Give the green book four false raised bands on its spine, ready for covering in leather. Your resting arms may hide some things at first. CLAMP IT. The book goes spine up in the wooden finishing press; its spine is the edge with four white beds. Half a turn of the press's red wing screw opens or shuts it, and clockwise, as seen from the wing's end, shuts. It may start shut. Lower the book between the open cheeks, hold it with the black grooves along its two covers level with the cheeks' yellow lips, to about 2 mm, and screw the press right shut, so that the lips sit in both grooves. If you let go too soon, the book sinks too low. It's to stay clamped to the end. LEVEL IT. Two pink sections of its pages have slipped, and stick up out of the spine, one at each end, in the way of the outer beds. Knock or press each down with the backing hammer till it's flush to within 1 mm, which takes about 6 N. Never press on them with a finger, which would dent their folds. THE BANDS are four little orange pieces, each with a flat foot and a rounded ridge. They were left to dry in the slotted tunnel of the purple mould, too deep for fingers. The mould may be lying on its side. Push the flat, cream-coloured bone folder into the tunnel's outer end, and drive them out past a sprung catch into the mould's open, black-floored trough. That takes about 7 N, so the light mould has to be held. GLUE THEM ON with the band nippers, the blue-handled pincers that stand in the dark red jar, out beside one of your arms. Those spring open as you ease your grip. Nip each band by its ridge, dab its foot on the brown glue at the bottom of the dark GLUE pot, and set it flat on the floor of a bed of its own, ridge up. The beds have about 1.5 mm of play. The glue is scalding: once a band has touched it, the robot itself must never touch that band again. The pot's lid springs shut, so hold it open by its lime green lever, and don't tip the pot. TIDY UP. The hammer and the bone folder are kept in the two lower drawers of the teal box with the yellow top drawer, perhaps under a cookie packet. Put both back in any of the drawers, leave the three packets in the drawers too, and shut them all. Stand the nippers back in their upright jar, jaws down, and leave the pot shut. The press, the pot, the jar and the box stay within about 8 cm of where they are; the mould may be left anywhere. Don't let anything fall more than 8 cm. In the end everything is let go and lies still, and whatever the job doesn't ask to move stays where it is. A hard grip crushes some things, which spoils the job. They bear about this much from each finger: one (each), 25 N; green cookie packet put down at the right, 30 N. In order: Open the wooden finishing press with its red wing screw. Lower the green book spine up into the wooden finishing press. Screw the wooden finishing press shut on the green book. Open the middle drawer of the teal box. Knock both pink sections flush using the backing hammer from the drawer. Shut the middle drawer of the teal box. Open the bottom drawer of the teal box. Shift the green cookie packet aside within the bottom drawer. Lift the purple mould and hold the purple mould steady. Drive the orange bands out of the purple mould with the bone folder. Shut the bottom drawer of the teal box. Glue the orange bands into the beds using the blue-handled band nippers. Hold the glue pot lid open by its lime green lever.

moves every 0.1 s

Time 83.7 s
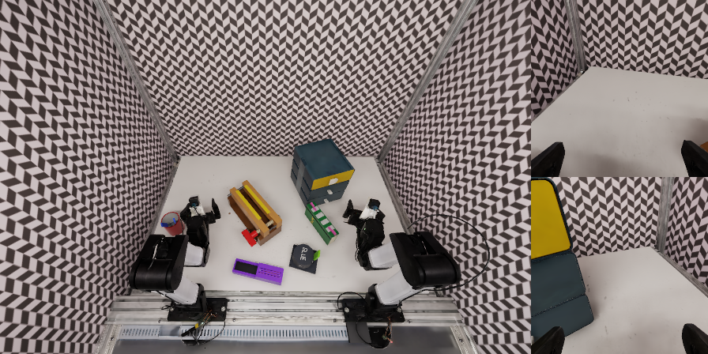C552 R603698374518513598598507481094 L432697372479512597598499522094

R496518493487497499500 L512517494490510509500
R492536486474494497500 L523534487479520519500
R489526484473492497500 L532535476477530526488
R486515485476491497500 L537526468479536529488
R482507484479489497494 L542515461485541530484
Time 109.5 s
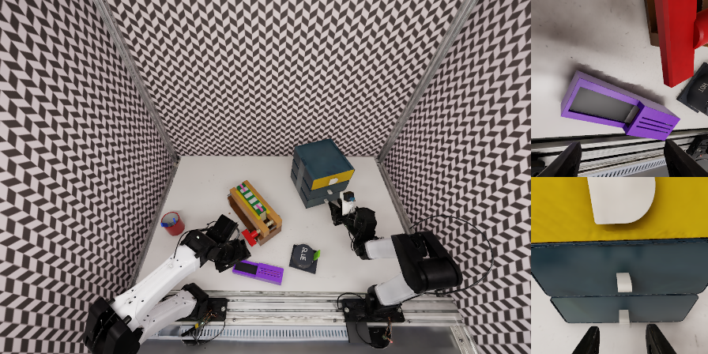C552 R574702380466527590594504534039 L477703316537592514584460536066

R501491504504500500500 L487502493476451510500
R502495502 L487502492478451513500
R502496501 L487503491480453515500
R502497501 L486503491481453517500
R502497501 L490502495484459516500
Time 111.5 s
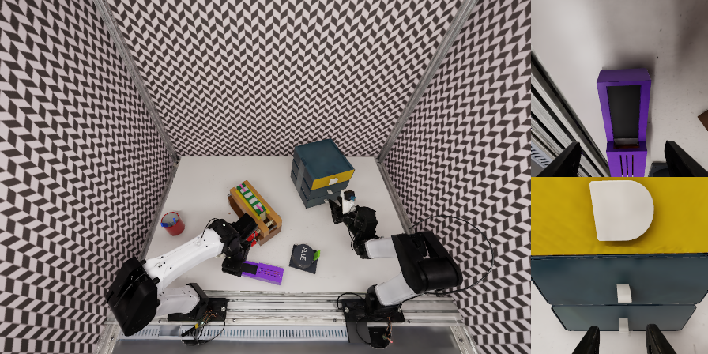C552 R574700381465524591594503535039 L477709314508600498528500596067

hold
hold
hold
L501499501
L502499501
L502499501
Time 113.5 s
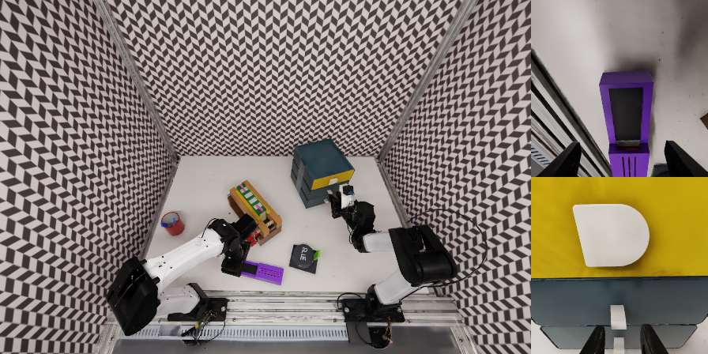C552 R574698387466522591594503534029 L477709314507600498528500596067

R492508517
R493507510
R495509504
R498513500497501500500
R498514499496501500500
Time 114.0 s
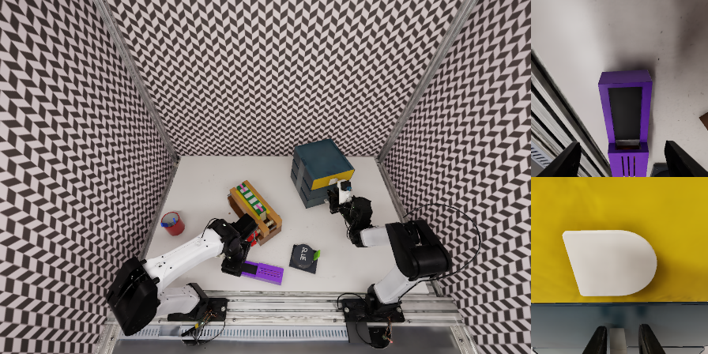C552 R572697391466521592594502534027 L477709314507600498528500596067

R498514499496501500500
R498512499497500500500
R498510499497500500482
R498505499499500500482
R500503493499500500491
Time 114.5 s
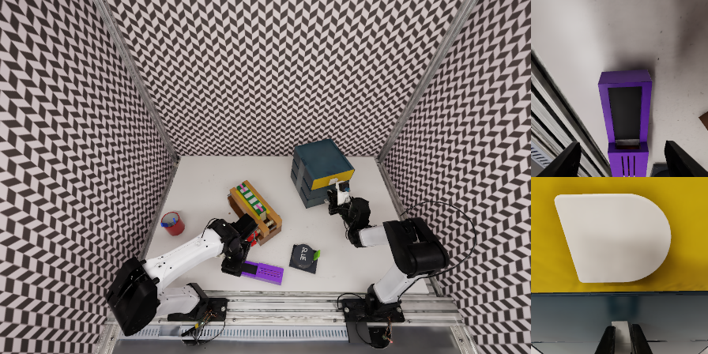C552 R572700391466523591594503534013 L477709314508600498528500596067

R503504488
R505510477496499499500
R507516469492499499500
R510519460489499498505
R511522454486498498500
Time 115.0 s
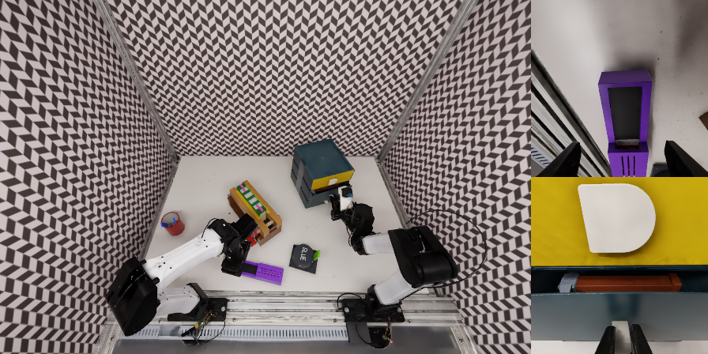C552 R573700383466525591594503534013 L477709314508600498528500596067

R513528448483498497500
R514533446481498496500
R514538444478498496500
R514542442476498495500
R513542443475498495500
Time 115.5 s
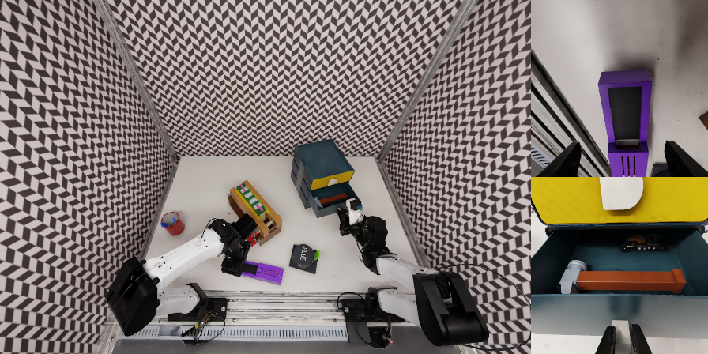C552 R578700366465533588593505535013 L477709314508600498528500596067

R512541444475498495500
R512535450477499495500
R513528454481500496500
R513517465487501496500
R514506475494503497500
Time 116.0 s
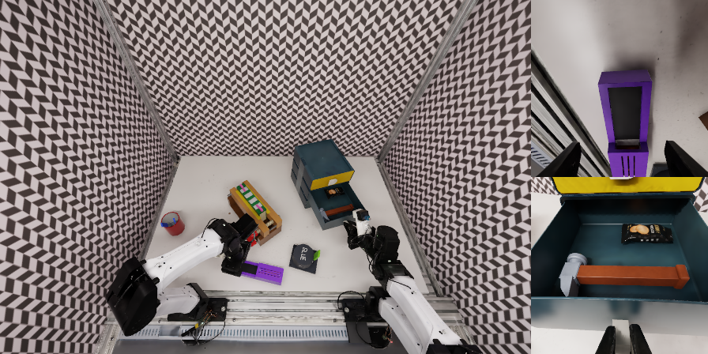C552 R581701353465542584593505536013 L477709314508600498528500596067

R508516478490501498518
R503525478486498499518
R500518477489497500511
R498506475495495502500
R501477481508497504500
